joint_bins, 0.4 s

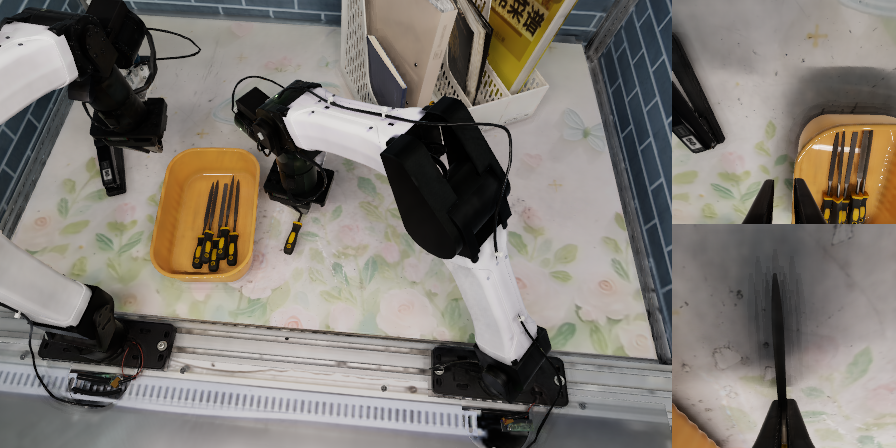R joints 52 127 100 -63 -1 62, 258 25 29, -4 -1 -100, -19 -98 2, 4. L joints -5 92 72 -63 -1 -11, 305 279 118, 12 1 -99, 9 -100 0, 17. Camera -96 -63 710, 43 3 -90, 9 -100 0

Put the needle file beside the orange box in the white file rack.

131 77 69 175 164 113 0 128 128 128 128 128 128 45
